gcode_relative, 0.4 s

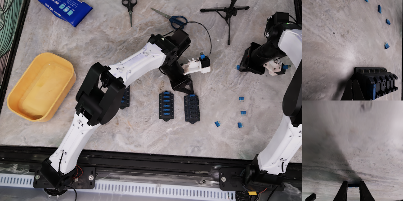R 396 -316 14, 7 27 -96, -96 27 0, 17. L 299 -119 19, -40 -57 -72, -82 -12 55, 0. Camera -2 -5 845, 31 3 -95, 1 -100 -3

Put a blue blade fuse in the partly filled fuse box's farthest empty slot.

T1 G91 G1 X-11.1 Y10.5 Z25.9 A-9.4 B-5.4 C10.4 S2.4
